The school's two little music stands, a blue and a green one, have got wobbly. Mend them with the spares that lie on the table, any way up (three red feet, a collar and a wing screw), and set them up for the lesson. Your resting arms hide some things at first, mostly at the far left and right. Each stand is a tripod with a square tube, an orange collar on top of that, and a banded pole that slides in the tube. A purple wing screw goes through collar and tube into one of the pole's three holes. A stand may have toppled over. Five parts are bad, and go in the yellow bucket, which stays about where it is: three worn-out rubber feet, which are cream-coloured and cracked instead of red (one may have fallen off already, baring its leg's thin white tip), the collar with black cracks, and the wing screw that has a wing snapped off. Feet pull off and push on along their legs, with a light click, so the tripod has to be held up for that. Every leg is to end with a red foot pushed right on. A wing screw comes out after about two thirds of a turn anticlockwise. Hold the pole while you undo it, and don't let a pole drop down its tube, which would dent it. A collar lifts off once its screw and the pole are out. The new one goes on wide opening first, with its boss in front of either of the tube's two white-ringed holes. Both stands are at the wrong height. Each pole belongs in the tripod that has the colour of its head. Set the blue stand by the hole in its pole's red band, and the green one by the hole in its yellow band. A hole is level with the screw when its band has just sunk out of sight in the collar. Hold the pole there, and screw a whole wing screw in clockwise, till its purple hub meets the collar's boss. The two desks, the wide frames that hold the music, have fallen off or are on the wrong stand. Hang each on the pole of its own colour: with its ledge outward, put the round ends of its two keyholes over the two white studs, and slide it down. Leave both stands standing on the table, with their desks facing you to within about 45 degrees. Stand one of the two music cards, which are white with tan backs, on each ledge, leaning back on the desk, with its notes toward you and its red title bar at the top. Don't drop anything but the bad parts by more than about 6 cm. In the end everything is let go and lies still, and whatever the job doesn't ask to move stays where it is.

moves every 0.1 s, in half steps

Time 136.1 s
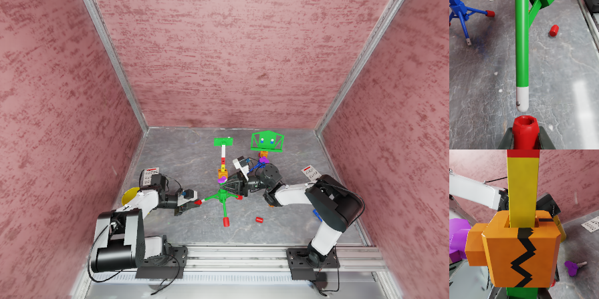C551 R498663336401495487486549586020 L476696331586548515512509401020

L501494504
L501494504
L501494504
L501494504
L501494504
L501496504
L501496504
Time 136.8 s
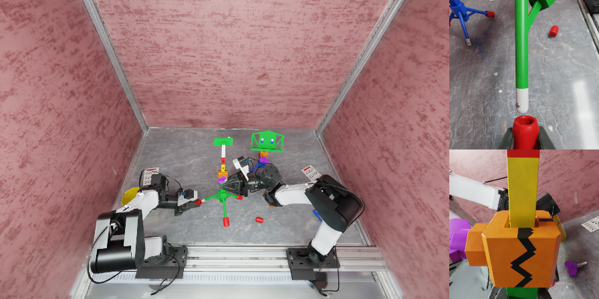C551 R498663336401495487486549586020 L476696331586548515512509401020

L499496506
L499498506
L501498504
hold
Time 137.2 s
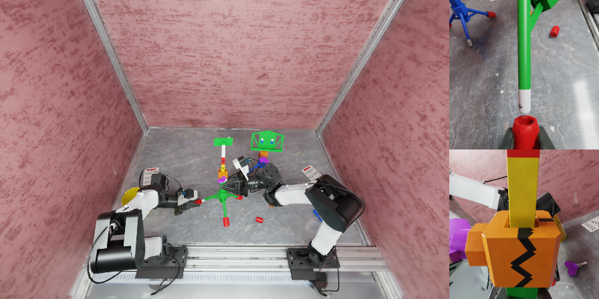C551 R498663336401495487486549586020 L476695331586548515512510401020

hold
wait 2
L496502501
L491506501
L496502501
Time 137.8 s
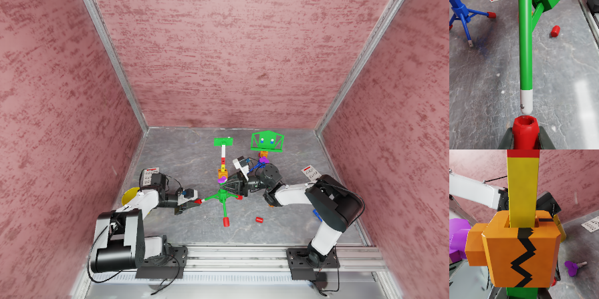C551 R498663336401495487486549586020 L476695332586548515511511401020

L503498498
L503496498
hold
hold
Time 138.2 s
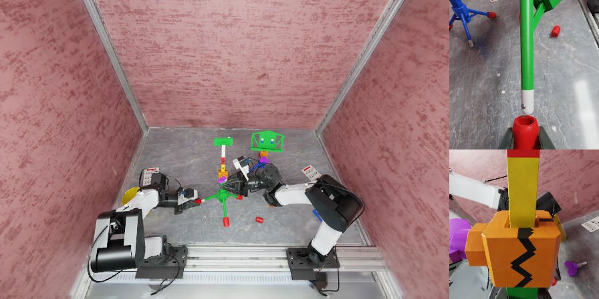C551 R498663336401495487486549586020 L476695332586548515511511401020

hold
L502498499
L504496499
L506494498
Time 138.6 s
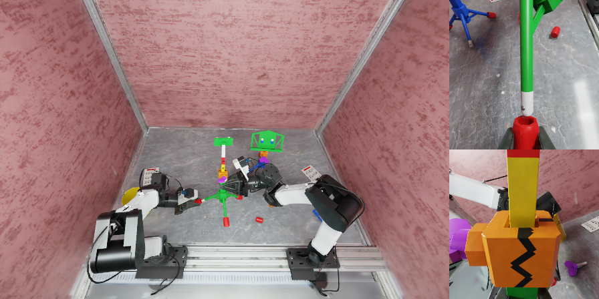C551 R498663336401495487486549586020 L476695332586548515511510401020

L506494498
L506494498
L506496498
L504498499
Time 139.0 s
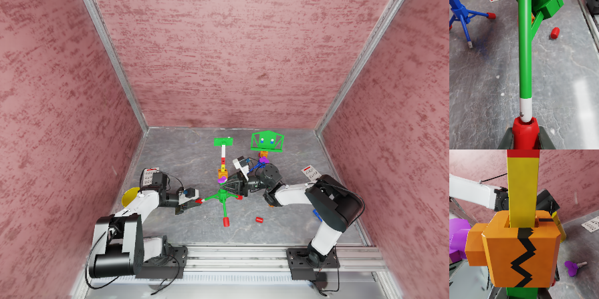C551 R498663336401495487486549586020 L477694332586549515511510401020

L504498499
hold
hold
L504496499
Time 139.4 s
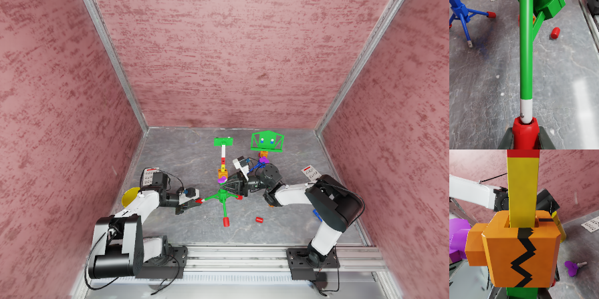C551 R498663336401495487486549586020 L477694332586549515512510401020

L507494500
L512490499
L514488500
L512490499
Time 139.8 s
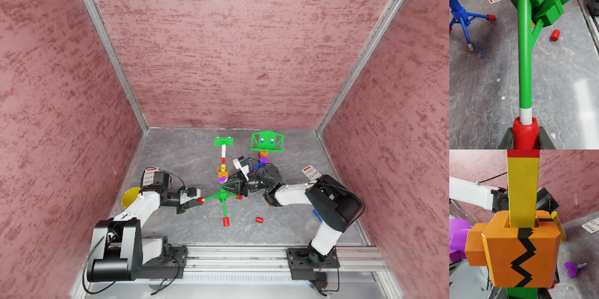C551 R498663336401494487486549586020 L479692332586549515511511401020

L506496498
L503500498
L502500496
hold
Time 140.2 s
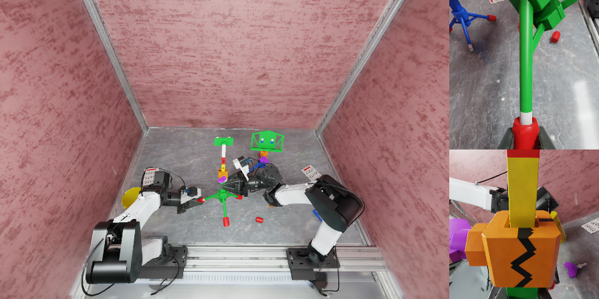C551 R498663336401494487486548586020 L479692332586549515512510401020

L502500496
hold
hold
hold
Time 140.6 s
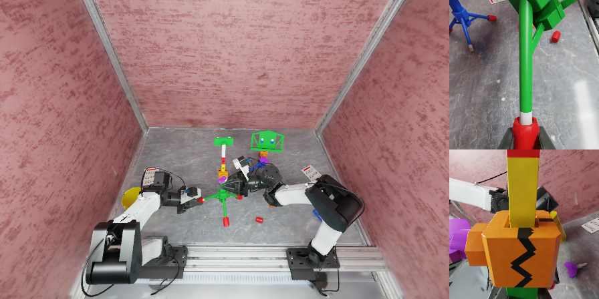C551 R498663336401495487486549586020 L479692332586549516512510401020

hold
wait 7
R497510500496500498490 L507486500501504494490
R496518498494500495490 L514472500506506491490
R496526498490500493490 L522462499508508487490
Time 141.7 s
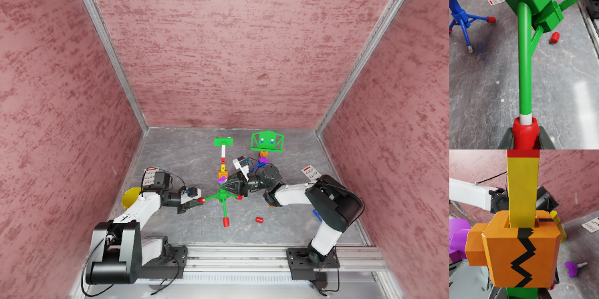C551 R498663336401495487486549586020 L480692331586548515511511401020

R496534498489500491490 L526452502510508486490
R494540499488502489490 L525448504511508485490
R494548499485502486490 L525444507511508485490
R496548501485502486490 L525446507513508484490
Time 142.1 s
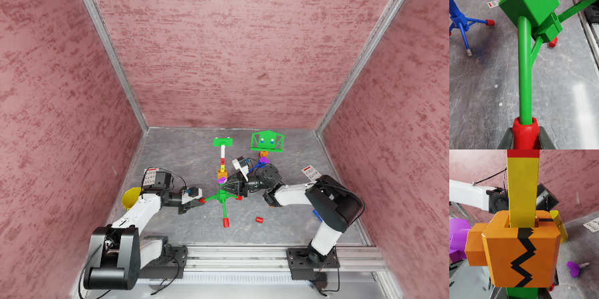C551 R498663335401495486486549586020 L481691331586548515511509401020

R496548501485502486490 L525446507515510482490
R497540502489502488490 L520456508512508486490
R498532504491502491490 L516466508510508490490
R499528506493502493490 L513472508510506493490
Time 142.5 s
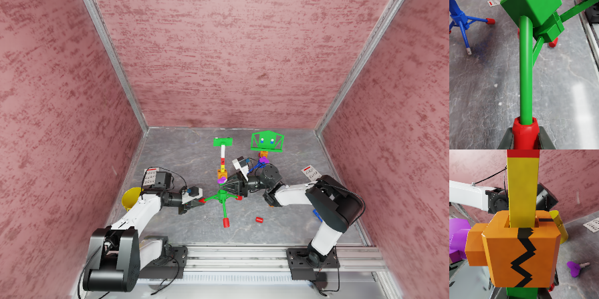C551 R498663335401495486486549586020 L481690331586549515512509401020

R499526506493502493490 L513472508510506493490
R499522506494502495490 L511476509509504496490
R499516506498502497490 L507482510508504497490
R500510507 L504488509507502500490
R500506507500504500490 L501494509507500503490
R502504506 L501496509505500504490
R501504504 L501496509505500504490
R501504504 L501496509505500504490
R501504504 L501496509505500504490
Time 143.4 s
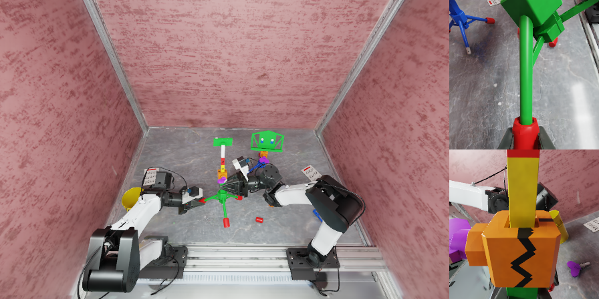C551 R498663335401495486485550586020 L481690331586549515512508401020

R501504504 L501494509505500504490
R501502504 L500494510507500503490
L500494510
L500494510
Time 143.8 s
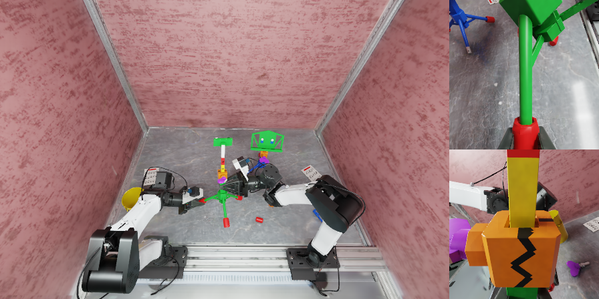C551 R498663335401495487486550586020 L481691331585550515512509401020

L501494509
L500494507
L501494504
L501494504
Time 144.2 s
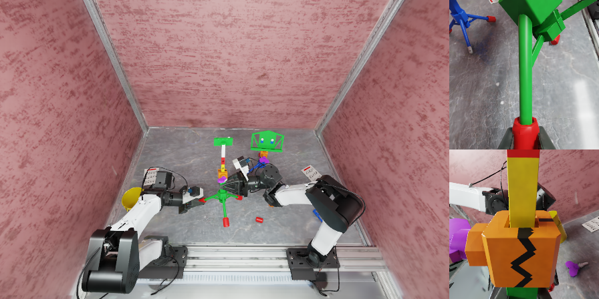C551 R498663336401495488487550586020 L481691331585551516512510401020

L501494504
L501494502
L501496502
hold
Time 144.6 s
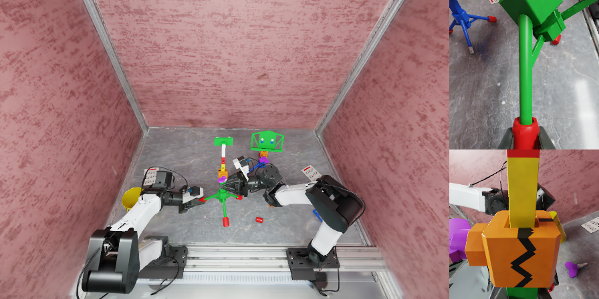C551 R498663336401495488487550586020 L481690332585551516512511401020

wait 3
L502498499499502498527
L502498499499502498527
L500498500499502498523
R499494498 L494516495495498503500
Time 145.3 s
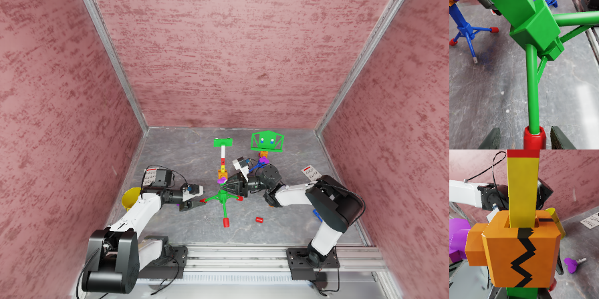C551 R498665336401496488488551585020 L482687333587546516511513401046

R497490500 L491524491493496507500
R497490500 L493524493493496507500
R498490501 L472514488491496509500
R498490501 L454502486493496507500
R498490501 L440488484493496507500
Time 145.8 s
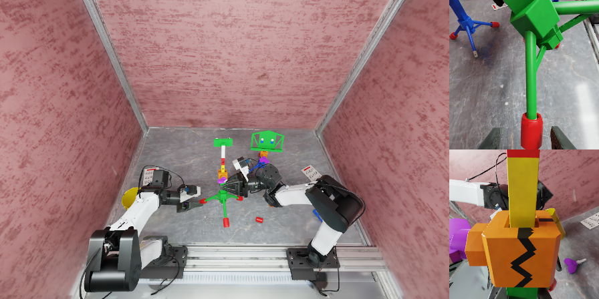C551 R498664336401496488488551585020 L478687332586549517513512402046

R498490501 L438472482496502505500
R498492501 L462478478497506502500
R498494501 L486488473494508499500
R501504522505514497490 L502496472494508499500
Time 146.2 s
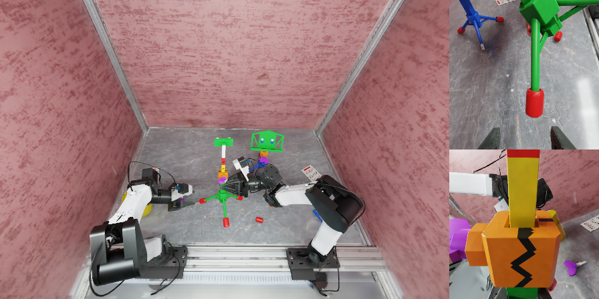C551 R498664336401495488487549586020 L471685332585550518513513402046

R502512545507530493490 L505496482496504498500
R505516563511546488490 L502494489
R509518572514554485490 L501496492
R514510571520554486490 L501496494
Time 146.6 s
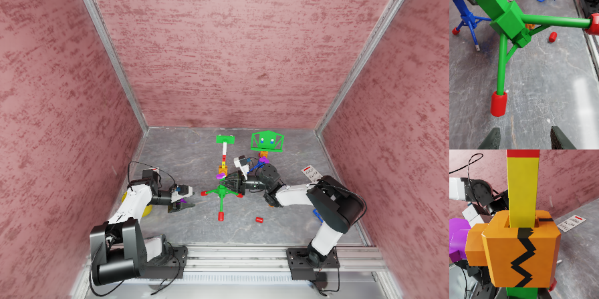C551 R498667344400501507506547588020 L472685330585550516512511401046

R517504566524554488490 L502496496
R517504562525552487490 L502496499
R514504558525550487490 L501496502
R512504555526548489490 L500496503
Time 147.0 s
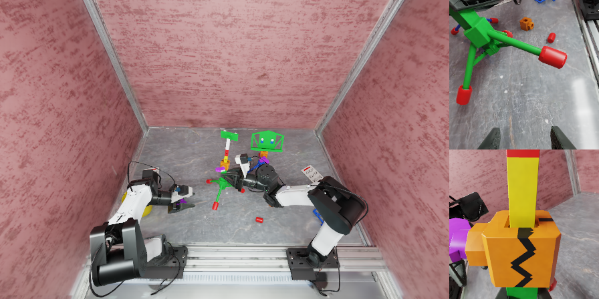C551 R500671355406506533533537587020 L472685330585550515512511401046

R511504554526546489490
R508506556527546490490
R503514559526548489490
R501514563526548489490
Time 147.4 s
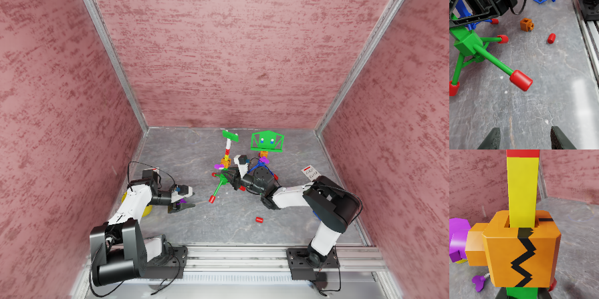C551 R501677363416511554554527579020 L472684330585550516512511401046

R499500564530548491490
R498482567534546496490
R498474567535546497490
R500462549531534502490
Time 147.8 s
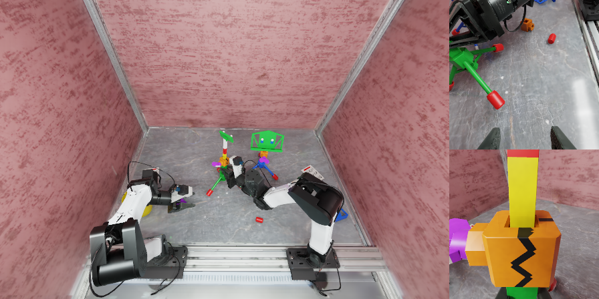C551 R501684372431514571572515567020 L472684330585550516512511401046

R499462540530530501490
R497462534528526502490
R490464534528524502490
R492462523523516505490
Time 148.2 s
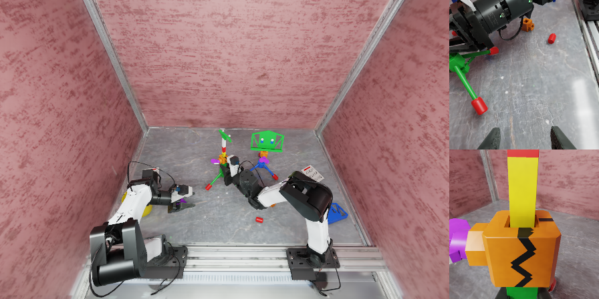C551 R500686378441512580581507558020 L472684330585550516512511401046

R493462517521512505490
R493462515521510505490
R490464517521512505490
R489468515520510503490
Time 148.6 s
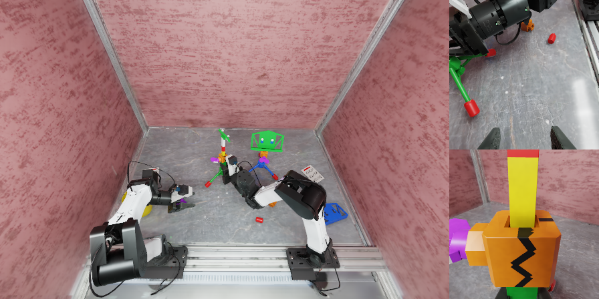C551 R500687381447510584585503553020 L472684330585550516512511401046

R489468512520510503490
R489468512518510505490
R493468510516508506490
R493466505513504505490
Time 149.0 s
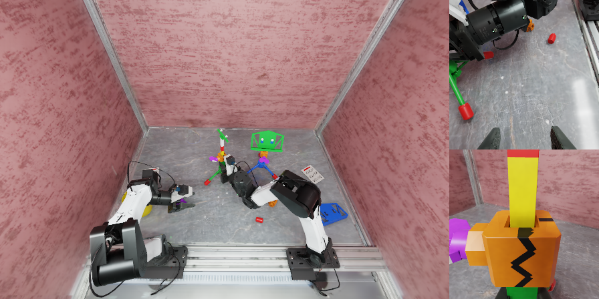C551 R499688383451508587587500550020 L472684330585550516512511401046

R496466501513502505490
R494466499513500505490
R492466499512500506490
R492466499512498506490
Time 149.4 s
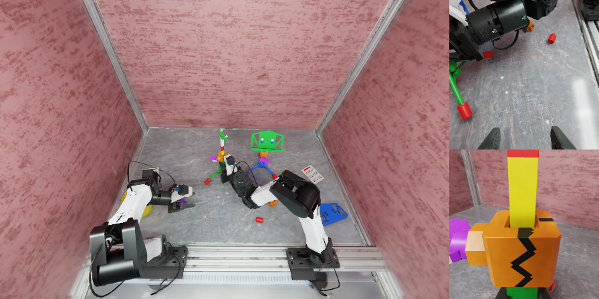C551 R500687383452507587587499549020 L472684330585550516512511401046

R492468499510498507490
R493472497509498506490
R496482498505498504490
R497492500
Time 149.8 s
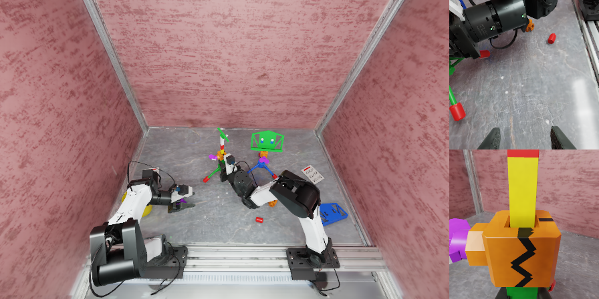C551 R499684383451502587587499549020 L472684330585550516512511401046

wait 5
R500510500
R499516498
R499522498
R500522500
R500524500501500502490
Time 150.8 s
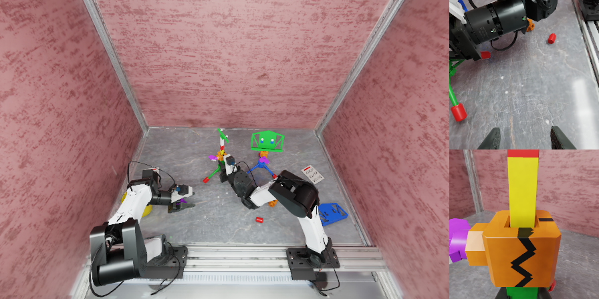C551 R499685383451502587587499549020 L472684330585550516512511401046

R499524498
R499522498
R500520500
R499510498
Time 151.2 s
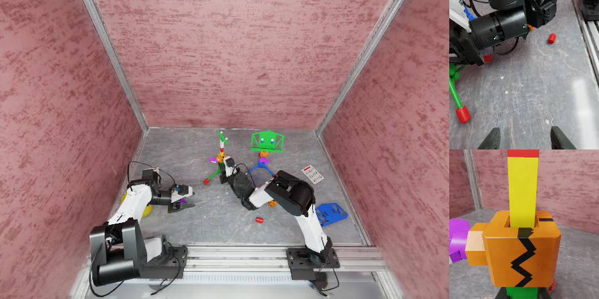C551 R499689383451502587587499549020 L472684330585550516512511401046

hold
hold
R500504497
R502506499
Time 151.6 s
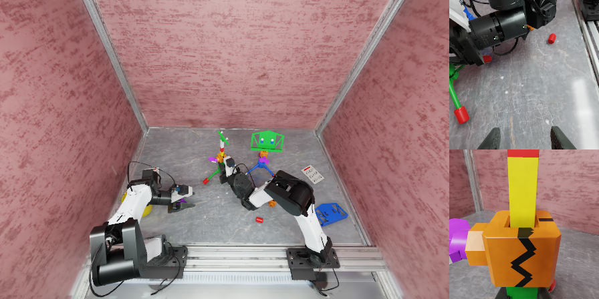C551 R498688383451501587587500549020 L472684330585550516512511401046

R502506499
R502508499
R500506497
R502504499
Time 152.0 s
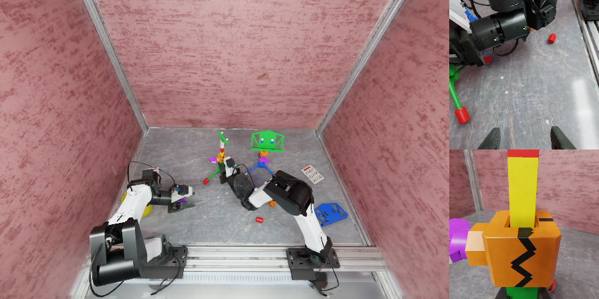C551 R498689383451500587587500549020 L472684330585550516512511401046

hold
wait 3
R502502499500500500527 L493508507491490509500
R502502499500500500527 L486518515482480515500
R514510478498500497520 L479524519475470523500
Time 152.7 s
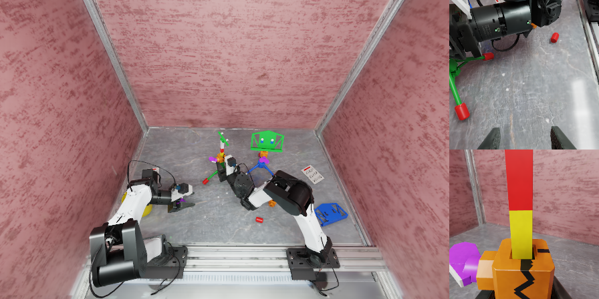C551 R498683383451492587587503549045 L471685331583552518517507402046

R529550455487500485500 L473530521472464527500
R541550437486500483500 L474532518469462529500
R545550432486500483500 L473534517466460529500
R532554455483502480500 L472536515464458528500
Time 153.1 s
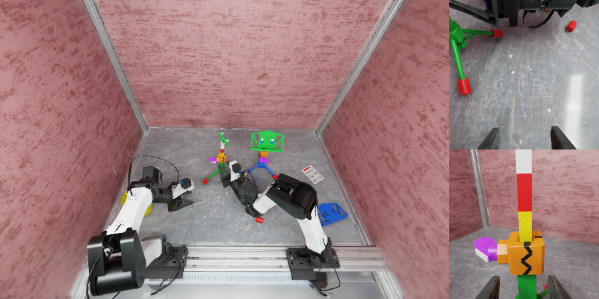C551 R502681374450488586586504551045 L468688333574564521532495405046

R521562478482502478500 L468536517465458527500
R513566494482504478500 L468532520465456527500
R512570496481502477500 L469528522468456527500
R509572496480502475500 L467526523469458529500
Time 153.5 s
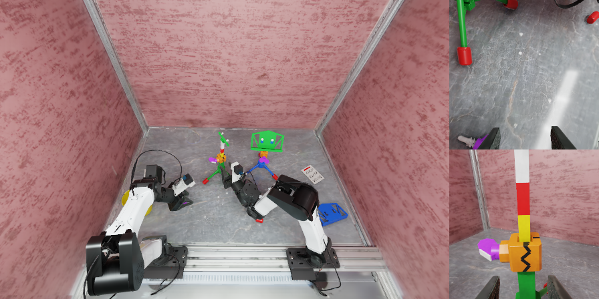C551 R504680373451487586587505550045 L466692334563575521549482415046

R509574496480500475500 L467528523469458529500
R508570497480500475500 L466528524469456529500
R503564500483500475500 L466526521469456529500
R500554500485500479500 L466524521471456528500
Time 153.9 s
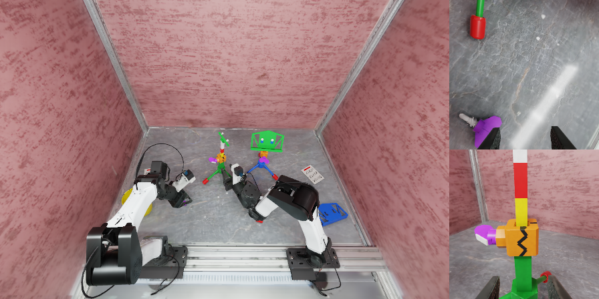C551 R505684372451492587587503549045 L463695337551584517565476428046

R498544501487500482500 L466524521471458528500
R498536501490500485500 L467526519469458529500
R498528501492500489500 L467526516469458529500
R500518500495500493500 L466524514469458529500
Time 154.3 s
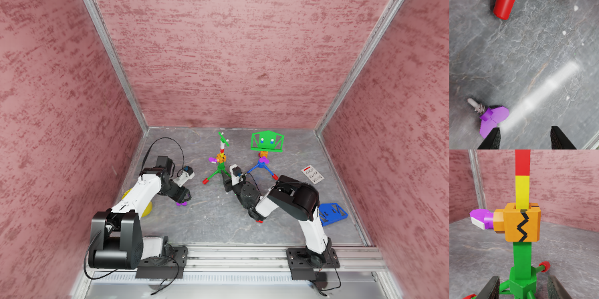C551 R505688372451499587587500549045 L460698339539591511579473445046

R500510500 L465524513469458529500
L465522510469458529500
L467524509468460530500
L466522507468460530500
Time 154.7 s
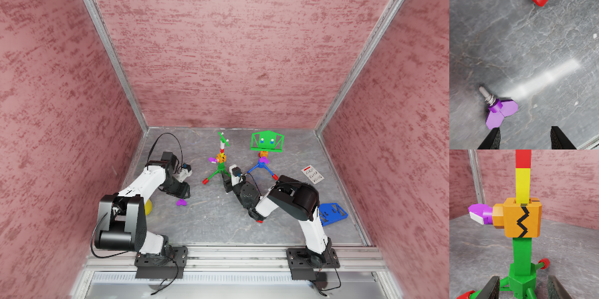C551 R505689372451500587587500549045 L458701342529596502590474465046

L466522507468460530500
L466522504469460532500
L467520501467462533500
L470520502468464530500
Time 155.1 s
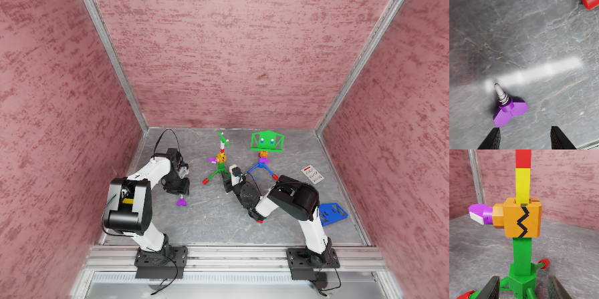C551 R505689372451500587587500549045 L455704344519598490597479486046

L470518502471468528500
L473514497476472525500
L475512496480476524500
L475512496480478524500
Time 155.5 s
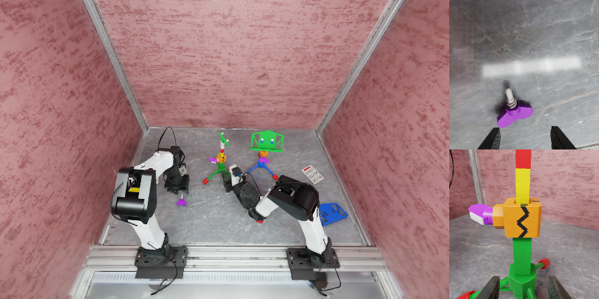C551 R505689372451500587587500549045 L454706346515597482599485501046

L476512497479478522500
L478512496481482521500
L480508492485488518500
L481504487492494516500
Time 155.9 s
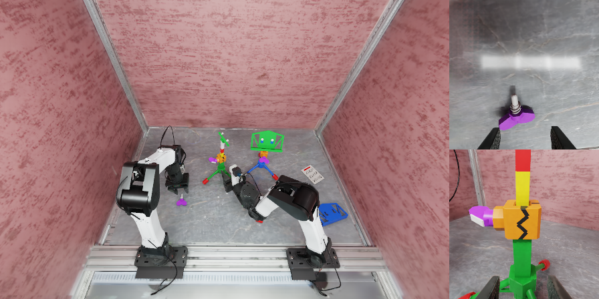C551 R505688372451499587587500549045 L453707348513596477599489510046

L481502487493496515500
L482502488495498513500
L484502487495500513500
L484502487494500512500
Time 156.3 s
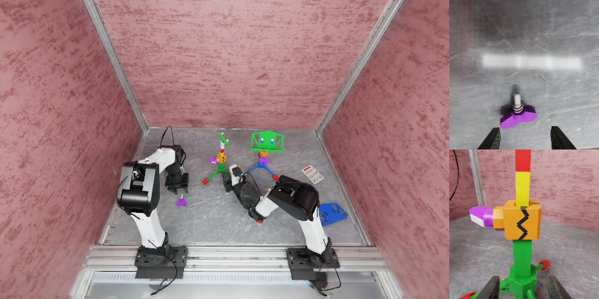C551 R505688372451499587587500549045 L452707347511597476599491511046

L485502489495500511500
L491502491497500507500
L495502493
L499502496
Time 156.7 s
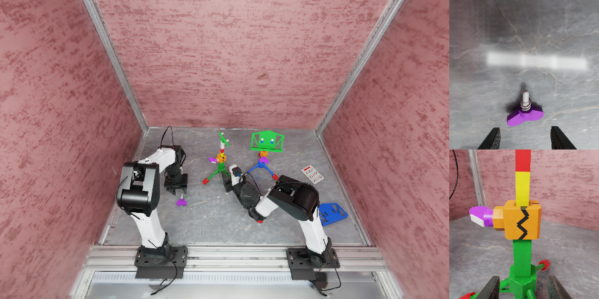C551 R505688372451499587587500549045 L451707347508597475599495511046

L499502496
L501502494
L502502496
hold
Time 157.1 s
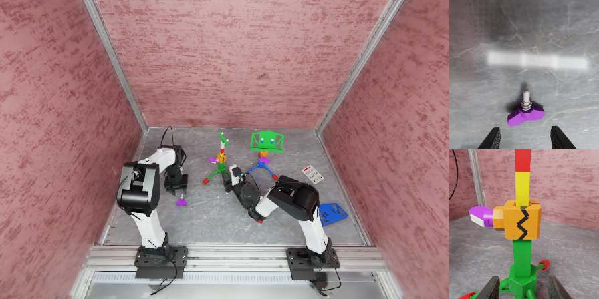C551 R505688372451499587587500549045 L451707346507597475599495511046

hold
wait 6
L503512500
L503526500
L501524502
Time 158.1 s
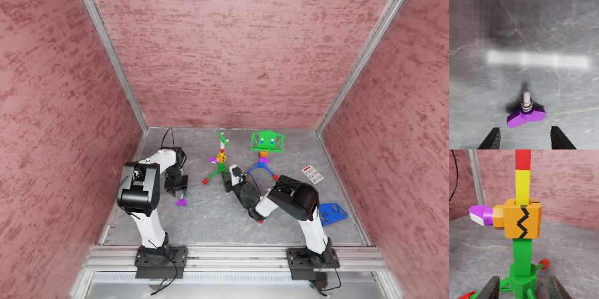C551 R505688372451499587587500549045 L451709345507596474599496511046

L502528503
L502530506
L502532503503500500500
L502524506
